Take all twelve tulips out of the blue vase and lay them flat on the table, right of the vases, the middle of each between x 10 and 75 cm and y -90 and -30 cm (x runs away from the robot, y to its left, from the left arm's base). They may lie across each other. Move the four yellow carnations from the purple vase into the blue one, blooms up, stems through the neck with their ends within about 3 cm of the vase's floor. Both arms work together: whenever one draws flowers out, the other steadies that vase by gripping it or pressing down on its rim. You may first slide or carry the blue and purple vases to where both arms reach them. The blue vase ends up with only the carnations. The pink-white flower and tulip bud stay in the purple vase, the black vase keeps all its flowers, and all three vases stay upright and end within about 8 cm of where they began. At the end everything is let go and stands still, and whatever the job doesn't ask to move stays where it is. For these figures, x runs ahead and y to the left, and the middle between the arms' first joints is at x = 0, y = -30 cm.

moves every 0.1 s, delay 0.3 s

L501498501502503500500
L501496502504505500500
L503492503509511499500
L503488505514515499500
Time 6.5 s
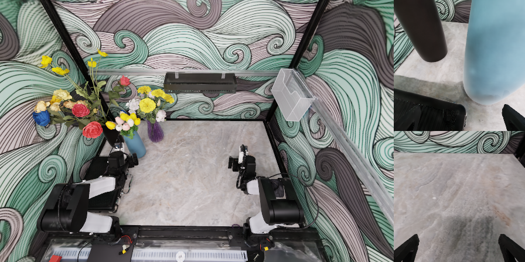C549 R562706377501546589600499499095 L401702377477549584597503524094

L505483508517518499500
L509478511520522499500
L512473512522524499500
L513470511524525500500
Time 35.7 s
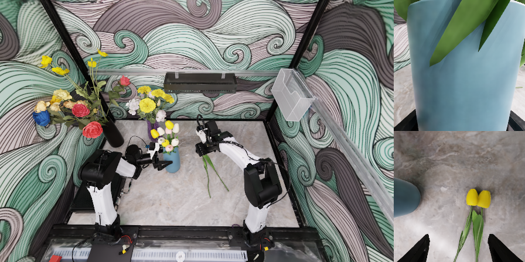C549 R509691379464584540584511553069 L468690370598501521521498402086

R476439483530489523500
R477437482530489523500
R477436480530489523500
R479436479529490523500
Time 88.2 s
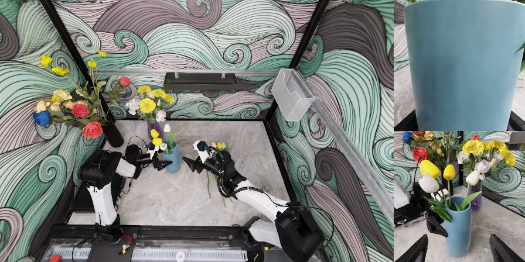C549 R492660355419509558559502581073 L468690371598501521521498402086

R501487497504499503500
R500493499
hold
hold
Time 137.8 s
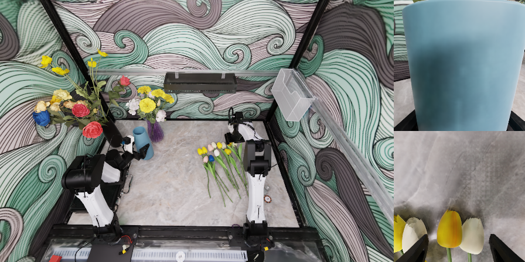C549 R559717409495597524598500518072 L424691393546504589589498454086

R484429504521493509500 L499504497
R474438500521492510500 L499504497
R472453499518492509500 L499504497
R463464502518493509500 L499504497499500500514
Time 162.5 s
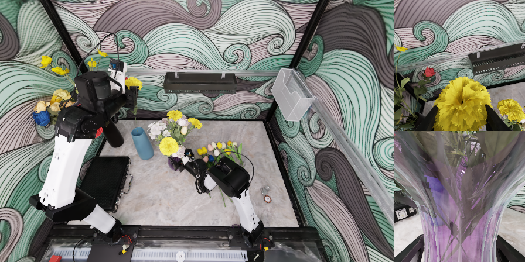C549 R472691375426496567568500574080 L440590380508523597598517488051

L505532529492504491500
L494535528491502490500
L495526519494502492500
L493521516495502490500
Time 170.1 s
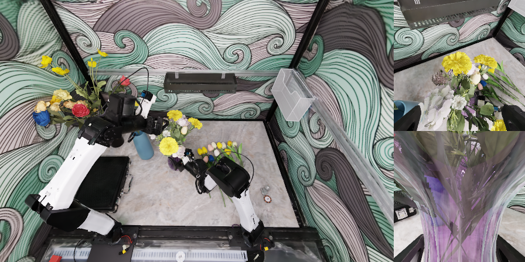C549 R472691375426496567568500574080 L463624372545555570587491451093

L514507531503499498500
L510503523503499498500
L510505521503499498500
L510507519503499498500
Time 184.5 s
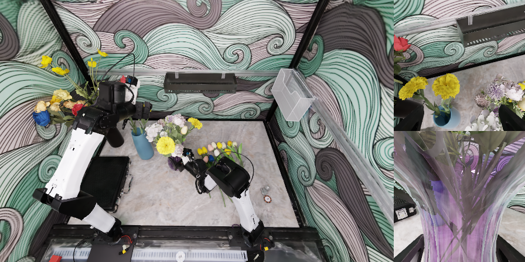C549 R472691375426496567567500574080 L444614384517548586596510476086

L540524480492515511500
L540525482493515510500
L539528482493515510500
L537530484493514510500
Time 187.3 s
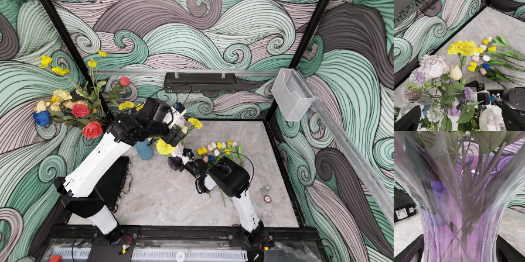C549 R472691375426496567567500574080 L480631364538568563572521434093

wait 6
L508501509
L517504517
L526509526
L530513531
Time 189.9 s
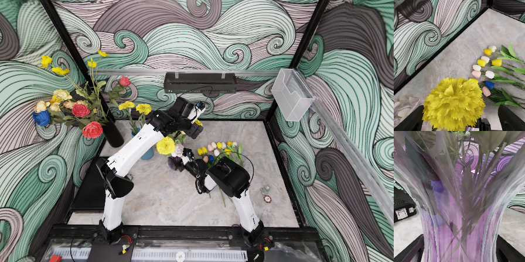C549 R472691375426496567567500574080 L499646385539568562572520433084

L499505502499500501494
L500503500500500501494
L500500499500500500494
L500498499500500500494
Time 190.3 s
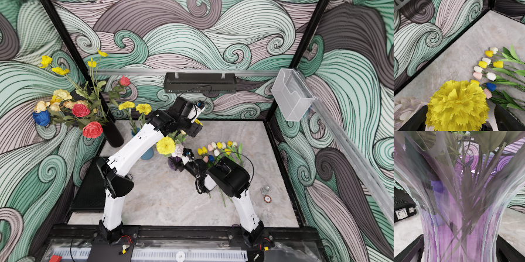C549 R472691375426496567567500574080 L499647387539567563572520434075

L500499499500500500494
L500499499500500500494
L500499499500500500494
L500499499500500500494
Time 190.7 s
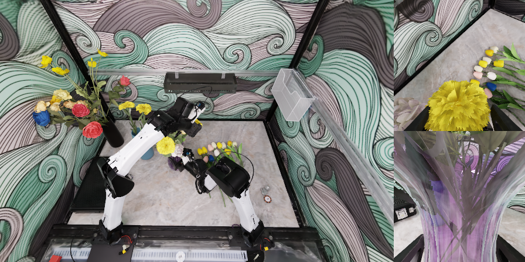C549 R472691375426496567567500574080 L499648387539568563572520434066

L500499499500500500494
L500499499500500500494
L500499499500500500495
L500499499500500500495
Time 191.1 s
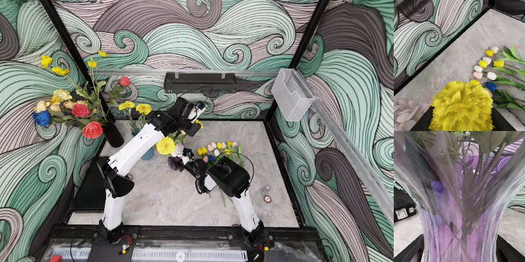C549 R472691375426496567567500574080 L499648387539568563572520434058

L497487495502500497507
L494476492504499495500
L489456485508498492500
L484436479511497488500
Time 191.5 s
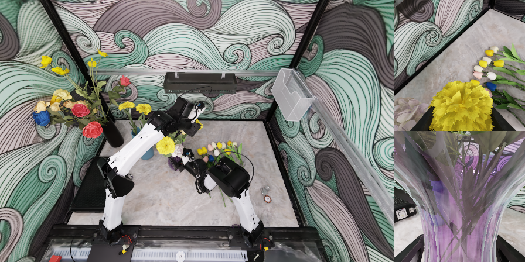C549 R472691375426496567567500574080 L499648387539568563572520434058

L480418476514496485500
L484433482512497487500
L485435482512496487500
L484436482512496487500
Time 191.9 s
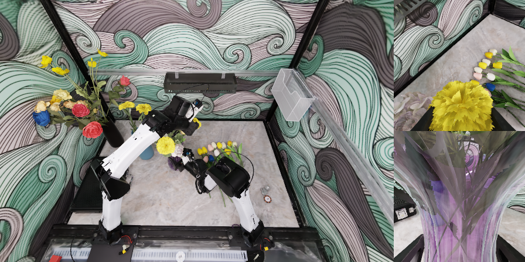C549 R472691375426496567567500574080 L496640384541563566574520435058

L479428479514495485500
L475425476515494484500
L473426476515494483500
L470427474515493483500
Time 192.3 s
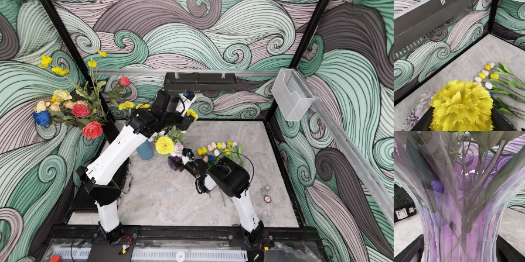C549 R472691375426496567567500574080 L492624380545553572577518439058

L469432474514493482500
L466436470514493481500
L463436466515493480500
L461436463515493480500
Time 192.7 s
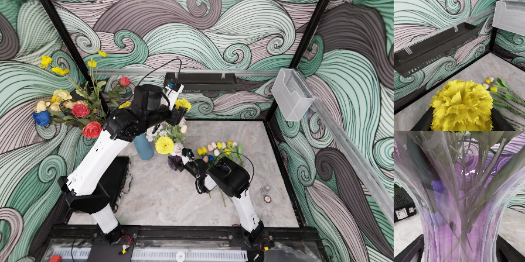C549 R472691375426496567567500574080 L485605373547537580582514445058

L461433463516493479500
L463435463516493480500
L464438464515493481500
L463441465514493482500
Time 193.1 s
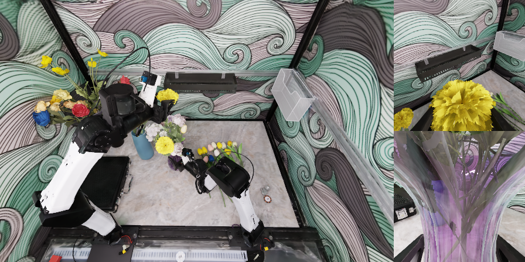C549 R472691375426496567567500574080 L474588363547518587587507451058

L460441465514493483500
L455449468513491486500
L452458471511490489500
L450466475510489492500
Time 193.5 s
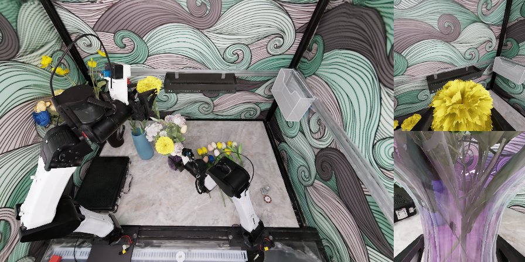C549 R472691375426496567567500574080 L464570352544497590590500456058

L465477483507492495500
L464484487505491498500
L461489489504490501500
L454492489503488502500
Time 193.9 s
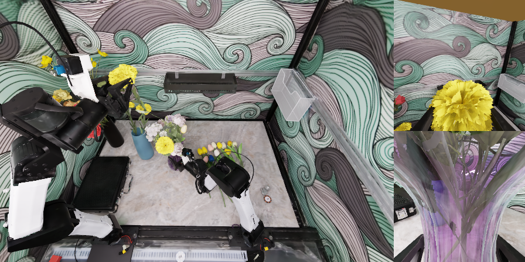C549 R472691375426496567567500574080 L451559344534484593593494464058

L462494489503490502500
L463495486503491502500
L467496488502492503500
L468499492501492504500
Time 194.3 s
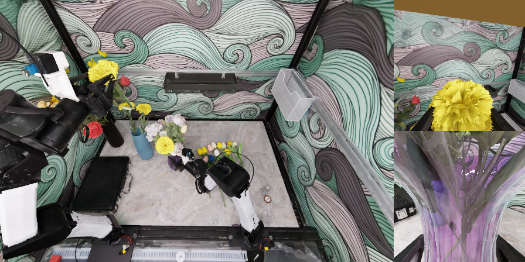C549 R472691375426496567567500574080 L441555342525480595596495474058

L475500493500494504500
L482502493500497504500
L491502494500500503500
L493502494500500503500
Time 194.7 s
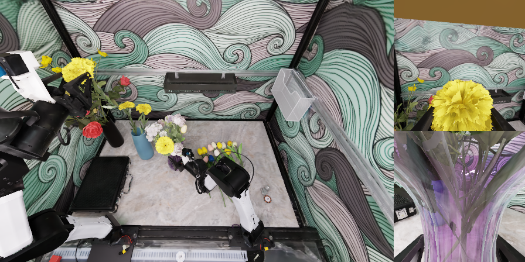C549 R472691375426496567567500574080 L429553340514478596599496484058

L493501494
L492500494500499502500
L491499492
L492498491501500501500
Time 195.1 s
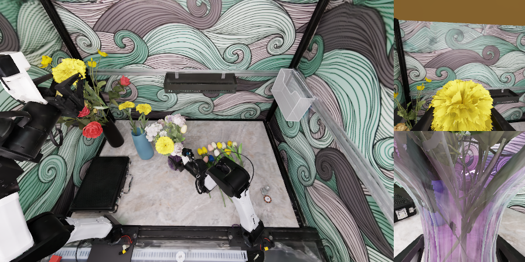C549 R472691375426496567567500574080 L425553339511478597599498488058

L491500493
L494500494501500501500
L498499493
L501499494
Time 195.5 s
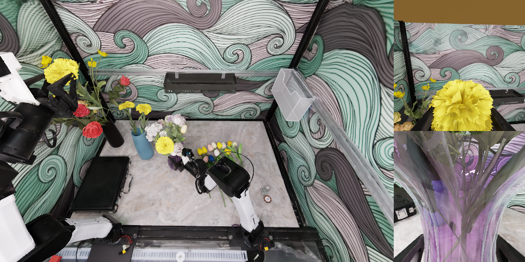C549 R472691375426496567567500574080 L421553338508477597600499491058

L501500496
L501500497
L502500497
L501500497
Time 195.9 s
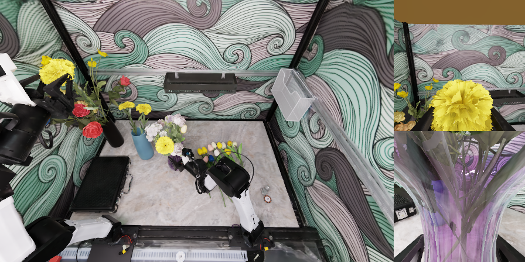C549 R472691375426496567567500574080 L419553337507477597600500493058

hold
hold
hold
hold
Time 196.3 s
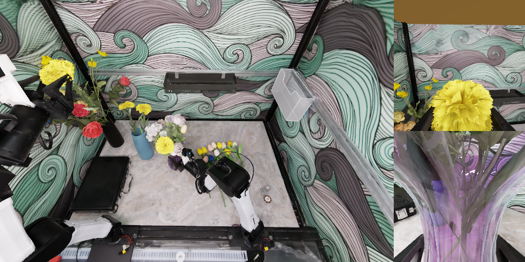C549 R472691375426496567567500574080 L419553336508477597600500492058

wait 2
L502506510498500501500
L504512520495499502500
L505520531492498503500
L506525537490497503500
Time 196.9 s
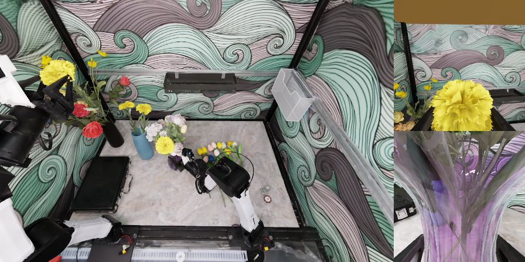C549 R472691375426496567567500574080 L420553336509477597600500491058

L506528538489496503500
L506527538489497503500
L504526537490496503500
L502524533491496503500
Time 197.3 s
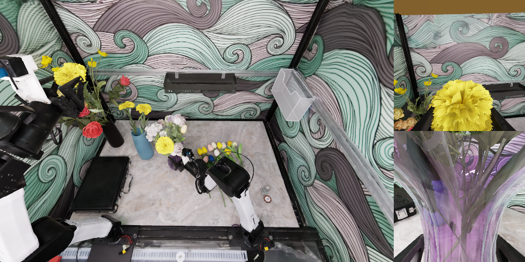C549 R472691375426496567567500574080 L421559345508485599600504493058

L504526533490497503500
L503524533491497503500
L503521528492497502500
L503525529491497503500
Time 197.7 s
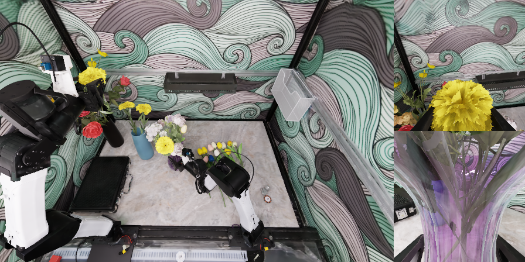C549 R472691375426496567567500574080 L425568358506497600600507494058

L503528530491497503500
L500523523492497502500
L501525527492497502500
L501526529492497502500
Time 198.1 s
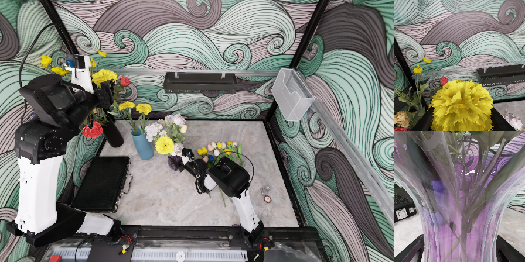C549 R472691375426496567567500574080 L427575367505506600599510495058

L500520523494497502500
L501524525493497502500
L502527527492497502500
L500522522494497502500
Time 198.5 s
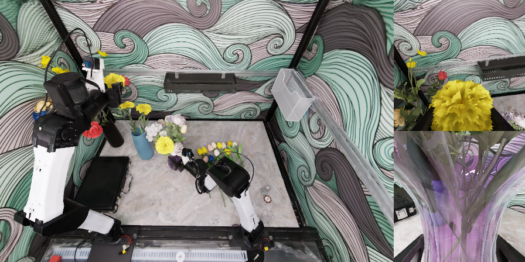C549 R472691375426496567567500574080 L429583375503514599599512495058

L500523528494496500500
L500522531495496498500
L497522536498493493500
L493520538500490488500
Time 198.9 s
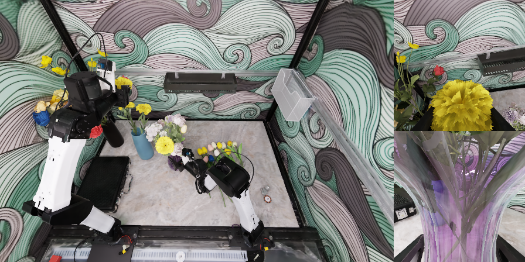C549 R472691375426496567567500574080 L431590382503522598599514494058

L485523531500487486500
L479527525500486484500
L480526518500487486500
L478525514501487485500
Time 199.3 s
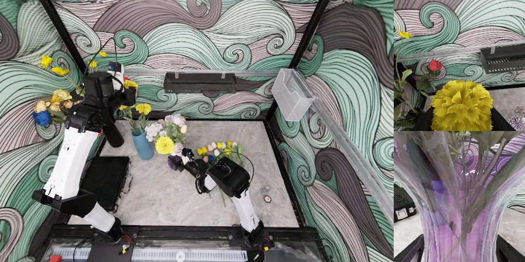C549 R472691375426496567567500574080 L431599392498527596599510499058

L475517510504486484500
L477508506506487486500
L477510499506488486500
L477512494506488487500
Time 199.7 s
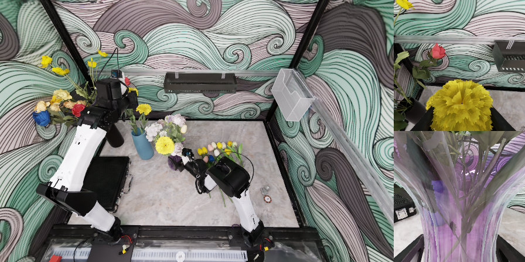C549 R472691375426496567567500574080 L426613399490534594599501510058

L479512492505489488500
L481521493502491490500
L481524495502491493500
L483518494503493495500
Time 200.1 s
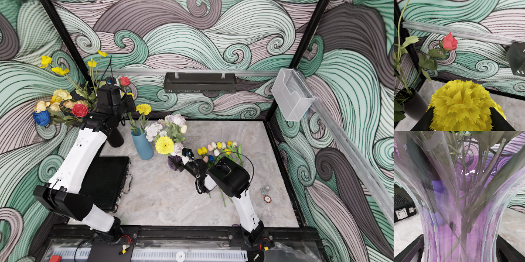C549 R472691375426496567567500574080 L419621399483534592597491521057

L488517493501495497500
L493518492499497499500
L494525492496497500500
L494521495496497500500
